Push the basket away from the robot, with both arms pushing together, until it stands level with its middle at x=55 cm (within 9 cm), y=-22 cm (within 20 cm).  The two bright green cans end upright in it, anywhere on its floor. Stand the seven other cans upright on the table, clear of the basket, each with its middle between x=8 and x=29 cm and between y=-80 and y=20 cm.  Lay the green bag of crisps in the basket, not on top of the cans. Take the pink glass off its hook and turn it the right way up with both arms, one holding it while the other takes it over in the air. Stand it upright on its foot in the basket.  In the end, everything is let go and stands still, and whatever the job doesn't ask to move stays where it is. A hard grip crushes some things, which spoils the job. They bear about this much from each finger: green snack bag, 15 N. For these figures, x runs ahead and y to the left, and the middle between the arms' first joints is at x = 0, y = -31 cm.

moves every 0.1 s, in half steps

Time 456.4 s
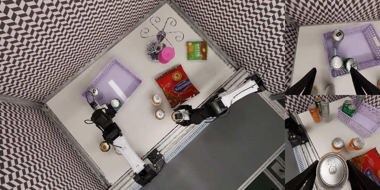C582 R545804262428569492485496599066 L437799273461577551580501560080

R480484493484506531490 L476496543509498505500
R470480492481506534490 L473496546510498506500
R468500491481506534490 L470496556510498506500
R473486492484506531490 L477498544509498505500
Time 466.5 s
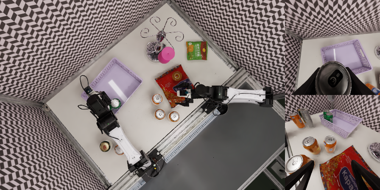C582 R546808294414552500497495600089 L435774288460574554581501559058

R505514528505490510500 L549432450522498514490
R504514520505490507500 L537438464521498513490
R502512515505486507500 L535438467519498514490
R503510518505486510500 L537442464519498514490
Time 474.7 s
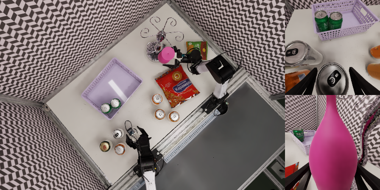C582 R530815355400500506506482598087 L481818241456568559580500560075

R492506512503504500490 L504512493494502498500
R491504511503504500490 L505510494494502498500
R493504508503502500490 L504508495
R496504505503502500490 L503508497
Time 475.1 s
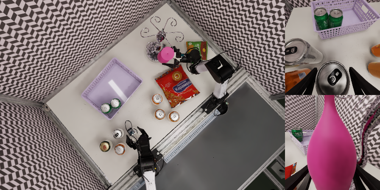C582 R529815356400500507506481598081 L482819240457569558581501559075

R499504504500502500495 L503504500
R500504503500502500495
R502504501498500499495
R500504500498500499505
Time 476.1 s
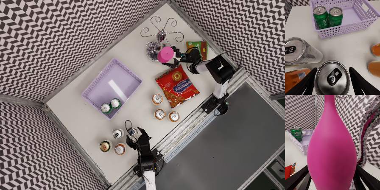C582 R529815357400501507507481598081 L482819240458570557581501559075

R501464496
R501458496
R501458496505498504500
R500458494506498505500
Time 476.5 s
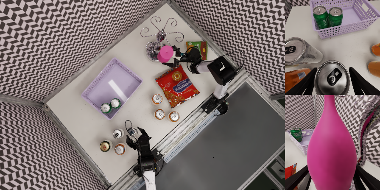C582 R529814357400503508507484598081 L482819240458570557581501559075

R500460494508498507500
R500460494509498508500
R500460494509498508500
R500460494509498508500
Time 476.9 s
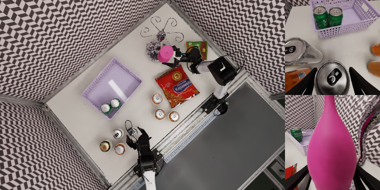C582 R529813357400503508507483598081 L482819240458570557581501559075

R500464494508498507500
R500474497506498505500
R498488499
R498496499
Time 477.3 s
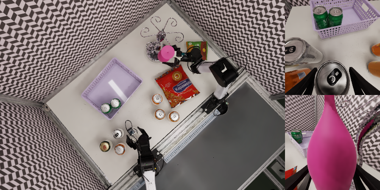C582 R529810356400501508508480598081 L482819240458570557581501559075

hold
hold
hold
hold
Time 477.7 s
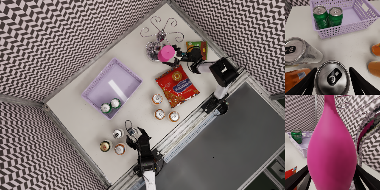C582 R529809357400500508508480598081 L482819240458570557581501559075

hold
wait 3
R507502495497500500500
R515500489
R521500489
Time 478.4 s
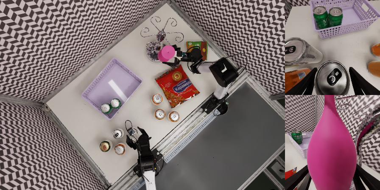C582 R529809356400499508508480598081 L482819240458570557581501559075

R526502486
R528498487
R529496491
R531496492
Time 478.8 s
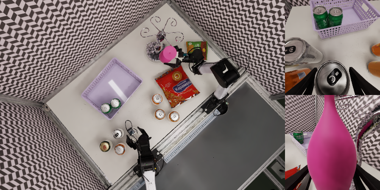C582 R532809355400500508508482598081 L482819240458570557581501559075

R529496491
R525496496
R521496500
R519498503
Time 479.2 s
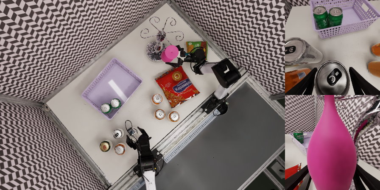C582 R535809356400500508508482598081 L482819240458570557581501559075

R517498507
R515496510
R514496512
R510500516498498499500
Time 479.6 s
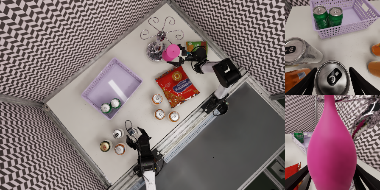C582 R536808357400499507507481598081 L482819240458570557581501559075

R505504518491500498500
R500510516484500497500
R494520510478500494500
R488526508474500493500
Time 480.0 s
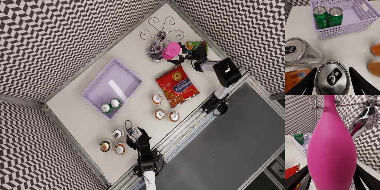C582 R536806359400498507507483598081 L482819240458570557581501559075

R489528506474502493500
R493526505478502494500
R496524505484502494500
R499522507488502495500
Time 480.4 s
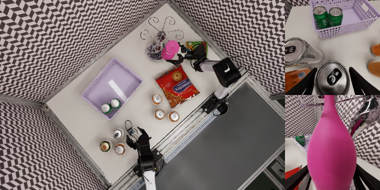C582 R535807359400499506506490599081 L482819240458570557581501559075

R499522507491502495500
R500522506491502495500
R502518504493504496500
R502510504
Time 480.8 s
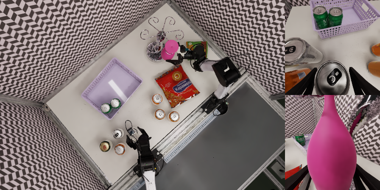C582 R534809360400501507506493600081 L482819240458570557581501559075

R500506503
R502506501
R501504498
hold
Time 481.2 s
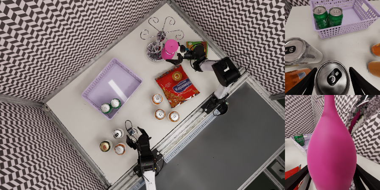C582 R534809360400501508508494600081 L482819240458570557581501559075

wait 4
R492500503493498499500
R484498512484498497500
R474494509483498498500
R466492505484500500500
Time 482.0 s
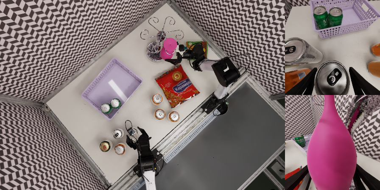C582 R532809360400503507507499600081 L482819240458570557581501559075

R464494495487500499500
R465498491489502501500
R468494491495502503500
R471494490
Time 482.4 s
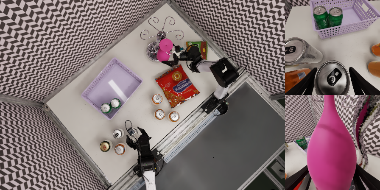C582 R528810357400504506506506600081 L482819240458570557581501559075

R472492489502502507500
R474494487502502507500
R479494481505502510500
R483496474508502509500
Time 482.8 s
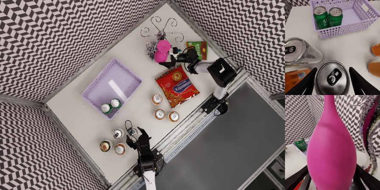C582 R524811355400502508508507599081 L482819240458570557581501559075

R493498459511500509500
R501496448513498509500
R519492436512498505500
R531480434513500503500
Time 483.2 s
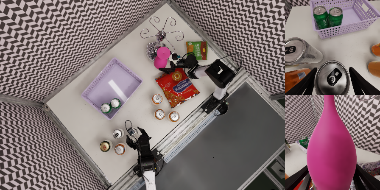C582 R524814345400502506506507600081 L482819240457570557581501559075

R545466433513502501500
R550462435514502499500
R509446447503504497500 L500472497
R469440457490506494500 L502444494
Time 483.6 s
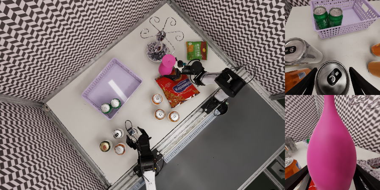C582 R530809335400502506506504600081 L482819240457570557581501559075

R424432465477508490500 L504400493
R404426479464512487500 L508376488
R413440496459516486500 L506388487496500499500
R435458504459518486500 L505410486494500498500
